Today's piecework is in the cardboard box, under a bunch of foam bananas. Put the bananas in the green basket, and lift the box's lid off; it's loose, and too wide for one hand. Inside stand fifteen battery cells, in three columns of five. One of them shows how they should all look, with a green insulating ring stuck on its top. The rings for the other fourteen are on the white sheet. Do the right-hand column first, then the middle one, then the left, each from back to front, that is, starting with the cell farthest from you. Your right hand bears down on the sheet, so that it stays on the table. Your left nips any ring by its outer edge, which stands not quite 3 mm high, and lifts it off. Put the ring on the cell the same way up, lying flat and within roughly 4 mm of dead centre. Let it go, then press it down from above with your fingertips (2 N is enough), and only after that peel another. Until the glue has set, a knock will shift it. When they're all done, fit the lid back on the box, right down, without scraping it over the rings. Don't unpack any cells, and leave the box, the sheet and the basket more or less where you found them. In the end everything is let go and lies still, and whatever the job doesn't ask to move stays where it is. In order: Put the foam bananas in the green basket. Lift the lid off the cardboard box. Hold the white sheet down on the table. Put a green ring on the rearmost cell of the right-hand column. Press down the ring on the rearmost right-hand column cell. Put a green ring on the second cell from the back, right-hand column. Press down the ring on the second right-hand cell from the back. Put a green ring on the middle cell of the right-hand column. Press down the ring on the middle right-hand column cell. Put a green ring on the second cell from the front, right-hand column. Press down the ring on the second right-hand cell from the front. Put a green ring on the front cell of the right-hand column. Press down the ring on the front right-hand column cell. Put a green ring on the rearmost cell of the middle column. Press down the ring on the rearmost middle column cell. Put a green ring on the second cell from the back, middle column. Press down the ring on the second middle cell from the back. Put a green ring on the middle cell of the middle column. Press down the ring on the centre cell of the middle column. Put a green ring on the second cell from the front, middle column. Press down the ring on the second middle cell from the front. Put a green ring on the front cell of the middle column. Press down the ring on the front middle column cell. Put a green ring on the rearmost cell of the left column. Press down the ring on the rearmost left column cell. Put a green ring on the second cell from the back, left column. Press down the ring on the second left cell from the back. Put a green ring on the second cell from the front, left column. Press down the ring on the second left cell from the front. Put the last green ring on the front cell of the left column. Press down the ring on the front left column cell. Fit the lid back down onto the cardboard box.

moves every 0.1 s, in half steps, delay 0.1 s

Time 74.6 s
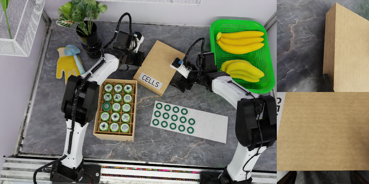C570 R541721346442572538552497585085 L506718368558575531579456457000

R455460515522482520500 L580522420479532482500
R455458515522482520500 L580522420479532482500
R455458515522484520500 L580522420479532482500
R455458515522484520500 L580522420479532482500
R455458515522484520500 L580522420479532482500
R455464517524482520500 L580532422481532481500
R455470519526482520500 L580540424483532481500
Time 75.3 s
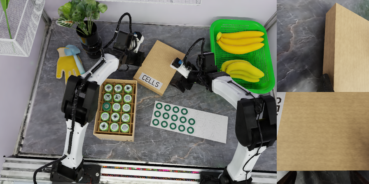C570 R541721346442572538552497585085 L506718368559575532579456457000

R455478517524482520500 L580550422481532481500
R453482516524482520500 L580558418479532484500
R457480511519484519500 L576550420479532486500
R461480509517486515500 L572542422479530488500
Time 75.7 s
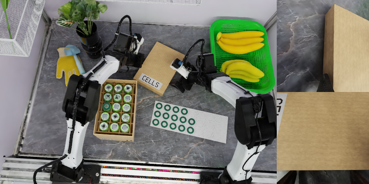C570 R541723346441572538552497585085 L506722368559574532579456457000

R485498493502494506500 L531528460488516497500
R510518479490502499500 L490516497496502506500
R516506475492502501500 L484512495494506502500
R522496472492500503500 L477510494490508501500
R526474468490502501500 L473488494488508503500
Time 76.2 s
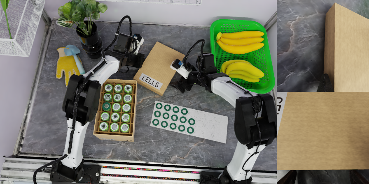C570 R542724345442572537552499585085 L506722368558575531579457456000

R524446470490502503500 L473464494488506503500
R535402465488518503495 L483422493494506504500
R544368467488532503495 L495390488500508506500
R555384460482556505490 L543394459513514511500
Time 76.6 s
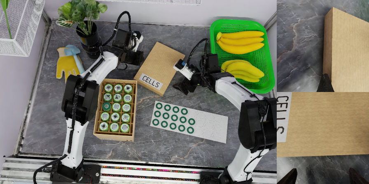C570 R546715341444575535557504582081 L504716368557577528579457457000

R564424451476574506490 L585404433523520514500
R567482429464584505490 L616434393526528520500
R568516417454588504490 L624470368524534522500
R568520415454588504490 L589496357522534526538
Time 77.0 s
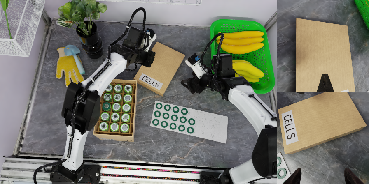C570 R552705334454577544579512561068 L519703357556577529576466444000

R568508419460590501490 L556502361524530528538
R566504417462588501490 L521498360528530526525
R564504413462588501491 L505488359530530524500
R559508409462586501495 L498488366530528520500
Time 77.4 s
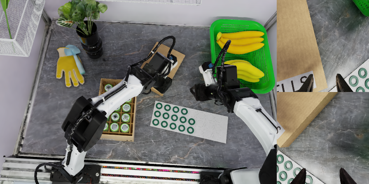C570 R562706323472586543596522519053 L530707329550583525567481428037

R557510405460586501500 L498490374527526518500
R557510405460586501500 L498504396523524512500
R557510405460584501500 L497516412519520511500
R557512401460584499500 L498532448515514507500
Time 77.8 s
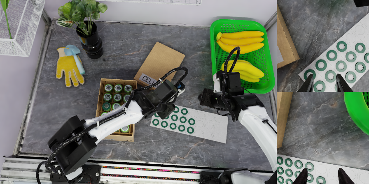C570 R570705310487593534593523471050 L530708303547585525555495416037

R558512399458584499500 L500542474510508503500
R559510401458584499500 L495542492506504502500
R561508401460586499500 L490542501504502504500
R561506407462584499500 L494532500
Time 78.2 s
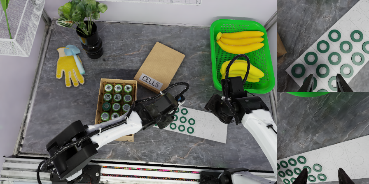C570 R575707300495598520577517438050 L530713299546585526552498415037

R558506413466582499500 L496524500
R554522426470574498500 L496520500
R551540436476566498500 L494522498498504506500
R536558451482542497500 L492522499498504506500
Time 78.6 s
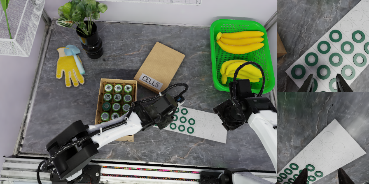C570 R584709291498600506543506410050 L530714300547584527552498415037

R524568468490522495500 L492524497498502506500
R512560479492508495500 L492520499498502506500
R510550479492504495500 L494514498
R511530483496502494500 L498506500
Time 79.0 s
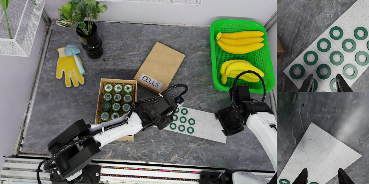C570 R585717287498600500535501407050 L529716299545585526552499414037

R511518483496502494500
R511512483
R511510483496500496500
R513510481496500496500
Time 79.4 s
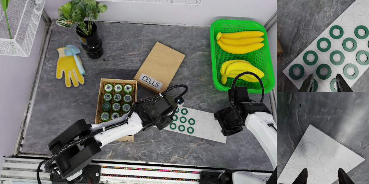C570 R585719287498600501535501406050 L529717299545585526551499414037

R511510481496500496500
R509506483496500496500
R507502491
R506498496
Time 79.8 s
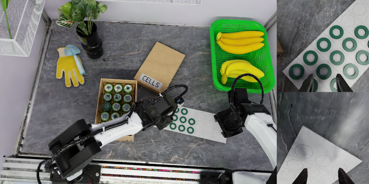C570 R586720285499600499534499406050 L529717299545585526551499414037

R504498496
hold
hold
hold
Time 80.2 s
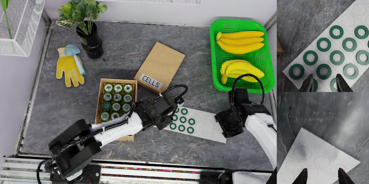C570 R587720285500600499535499406050 L529717299545585526551499414037

hold
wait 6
R498506500496500500500 L502502502
R498512500492500501500 L504508502
R500518500490500501500 L506510502
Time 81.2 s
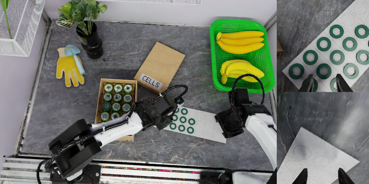C570 R587720285500600498535498406050 L529717299544586526551499414037

R500522500488500499500 L508506501
R498518504490500499500 L508500503
R499516508490500501500 L508494503
R499514510492500501500 L508492503
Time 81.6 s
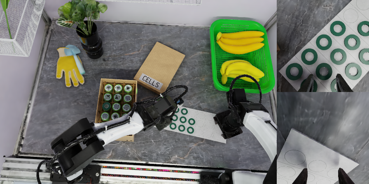C570 R587723283500600491535492407050 L529719299543587525551499414037

R499514512492500501500 L508492503
R499512512494500500500 L508492503
R500500500500500500500 L500500500500500500500
R500500500500500500500 L500500500
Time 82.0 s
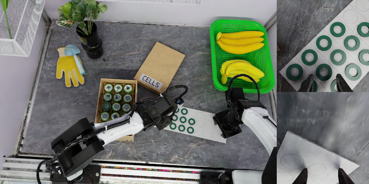C570 R587724283500599488535489407050 L529719299544586525551499414037

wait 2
R500504502
R500506502498500500500
R500506502
R500506502
R500506502
R500506502
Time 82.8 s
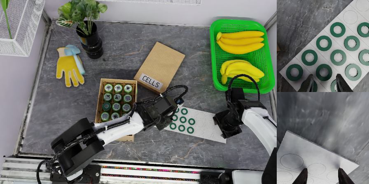C570 R587724283500599488535489407050 L529719299544586525551499414037

R500506502
R500506502
R500504502 L502496502
R500504502
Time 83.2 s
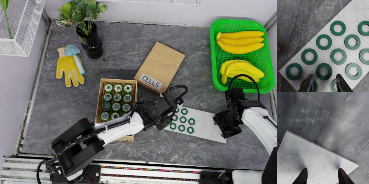C570 R587724283500599488535489407050 L529719299543587525551499414037

R500506502
R500506502
R500504502
R500506502
R500506502 L502506500
R500506502 L502512500
R500506502 L504518500498500502500
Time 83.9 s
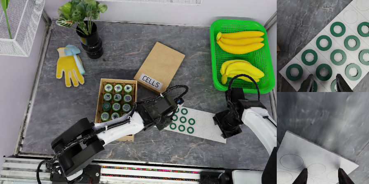C570 R587724283500599488535488407050 L529719299543587525551499414037

R500506502 L504520502
R500506502 L506514502498500502500
R500506502 L506506502
R500504502 L506504504
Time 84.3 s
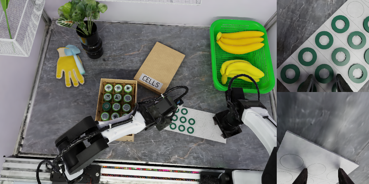C570 R587724283500599488535488407050 L529723299541588523551499414037

R500506502 L502508500500500500500
R500506502 L502508500
R500506502 L502506500
R500506502
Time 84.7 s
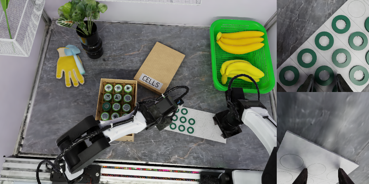C570 R587724283500599488535488407050 L529724299540589523551499414037

R500506502
R500506502
R500506502
R500506502
R500506502
R500506502 L502502500
R500506502 L502506500
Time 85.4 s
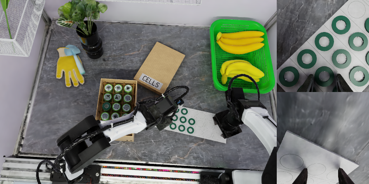C570 R587724283500599487535488407050 L529723299541588523551499414037

R500506502 L500506498
R500506502 L498506498
R500504502 L498504496
R500506502 L498504496
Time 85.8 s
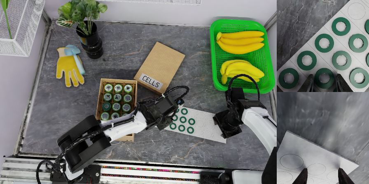C570 R587724283500599487535488407050 L530724299541588524551499414037

R500506502 L496504496
R500506502 L496504496
R500506502 L496504496
R500506502 L498504496
R500506502 L496504496
R500506502 L496504496
R500506502 L496504498
R500504502 L498502498
R500506502 L496502498
R500506502 L496502498
R500506502 L496502498
R500506502 L496502498
R500506502 L498502498
R500506502 L498502498
R500506502 L498502498
R500506502 L498502498
R500506502 L498502498
R500506502 L498502498
R500504502
R500506502
R500506502
R500506502 L498502498498500502488
R500506502 L498502498498500502488
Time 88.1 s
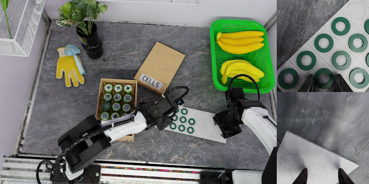C570 R587724283500599487535488407050 L529724299541588524551500414033

R500506502 L498502498498500502493
R500506502
R500506502
R500506502
R500506502 L498494502500500500506
R500506502 L500486506
R500506502 L501468508504500494500
R500506502 L501452508505500492500
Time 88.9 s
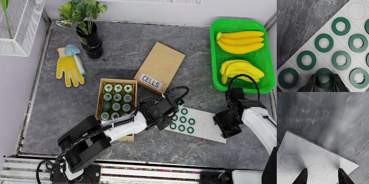C570 R587724283500599487535488407050 L530724299541588524551499414029

R500506502 L488438497500500502500
R500506502 L473424488493502513500
R502506502 L458378503497496510500
R504506502 L445340520502494504500
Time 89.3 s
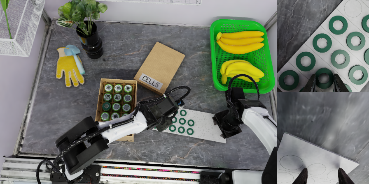C570 R586724283498599487536489407050 L527721296536591519550498413029

R504506502 L435314539512490493500
R504506502 L430306552515488487500
R504506502 L424316558519488483500
R504506502 L420326560521490480500
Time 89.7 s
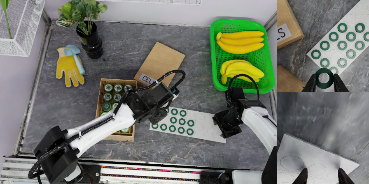C570 R586724283498599487536488407050 L517697301535591523556499417029

R504504502 L413360567523490480500
R504506502 L409388569526490478500
R504506502 L413430565525492480500
R504506502 L418462558523494482500
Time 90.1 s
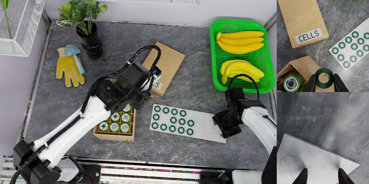C570 R586724283498599487536488407050 L499678313537586535567501425029

R504506502 L441494543513498487500
R504506502 L461508537509502491500
R504504502 L486504531509504491500
R504506502 L496500528509504491500
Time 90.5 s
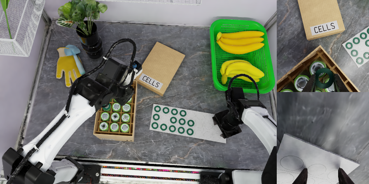C570 R586724283498599487536488407050 L488684316535587534570500429029

R504506502 L506490526511506491500
R504506502 L510484525513506491500
R504504502 L512482523513506491500
R504504502 L512480523513504491500
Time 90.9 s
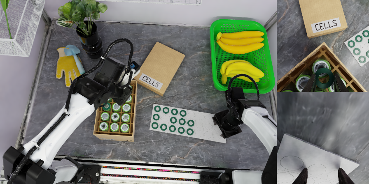C570 R586724283498599487536488407050 L487685316535588533570499429029

R504506502 L512480523513504491500
R504506502 L512480523513504491500
R504506502 L512482521513504491500
R504504502 L507484515510502493500
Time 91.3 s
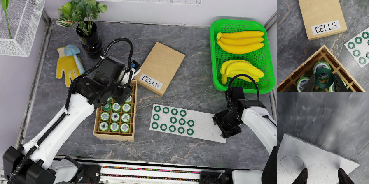C570 R586724283498599487536488407050 L488684317537586535569499428029

R504504502 L507488510508502495500
R504506502 L502490504
R504506502 L500492502
R504504502 L500494498
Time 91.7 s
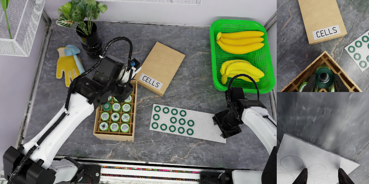C570 R586724283498599487536488407050 L489683319539584537568500427029

R504504502 L498494498
R504504502 L498496498
R504506502 L498496498
R504506502 L498496498
R504506502
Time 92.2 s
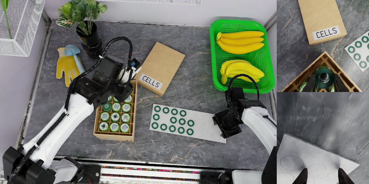C570 R586724283498599487536488407050 L489682319539584538568501427029

R504504502
R504506502
R504506502
R504506502 L498512496496498502500
R504504502 L496520494494498504500
R504504502 L496520494494498504500
R504506502 L496522496492500505500
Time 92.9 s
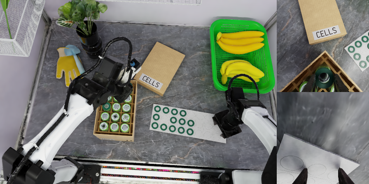C570 R586724283498599487536488407050 L489683319539584537568500427029

R504506502 L496524496492500505500
R504506502 L496528494490498505500
R504504502 L498530494490500505500
R504506502 L498528496490500505500
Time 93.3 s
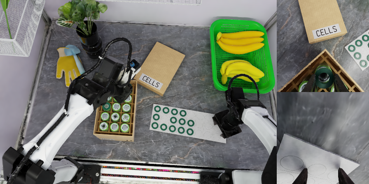C570 R586724283498599487536488407050 L488684319539585536569500427029

R504504502 L498528496492500505500
R504504502 L498530498490500505500
R504506502 L498532496490500507500
R504506502 L500528498490500505500
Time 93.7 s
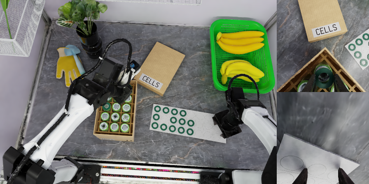C570 R586724283498599487536488407050 L488685318538585536569500427029

R504506502 L500526498492500505500
R504506502 L500524498492500505500
R504506502 L500524498492500505500
R504506502 L500524498492500505500
R504504502 L500522498492500505500
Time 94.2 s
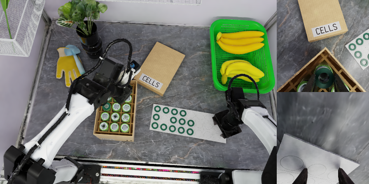C570 R586724283498599487536488407050 L488686318538586535569500427029

R504504502 L500520498494500504500
R504506502 L500510498
R504504502 L500508498
R504506502 L500508498
R504506502 L500508498
R504506502 L498508498
R504506502 L502492506502500498500
R504506502 L509476511508500493500
R504504502 L509476511508500493514
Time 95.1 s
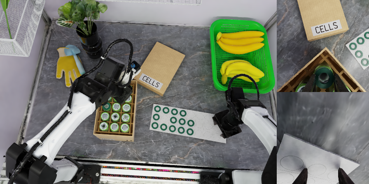C570 R586724283498599487536488407050 L488687318537586534569499427029

R504504502 L509476511508500493507
R504506502 L509476509508500493500
R504506502 L509474509508500493500
R504506502 L509474509510500493500
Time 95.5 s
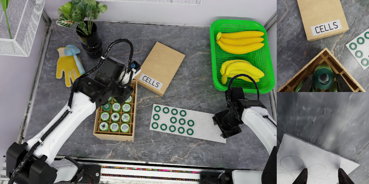C570 R586724283498599487536488407050 L488688318537587534569499427037

R504504502 L509474509510500493500
R504504502 L509476509508500493500
R504506502 L504446506515500491500
R504506502 L502416502523500486500
